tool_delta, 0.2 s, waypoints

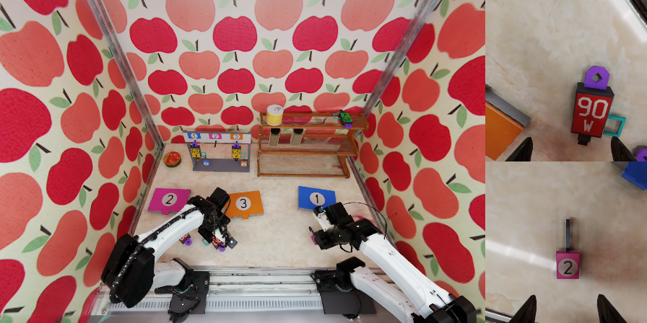R 325 821 278, -9 97 24, 94 0 33, 56. L -102 813 304, 11 99 6, -68 12 -72, 69. Camera 889, 0 77 64, 100 0 0

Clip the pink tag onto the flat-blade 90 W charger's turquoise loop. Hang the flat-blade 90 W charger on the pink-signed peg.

R500500500500500500501 L505514499491498506501
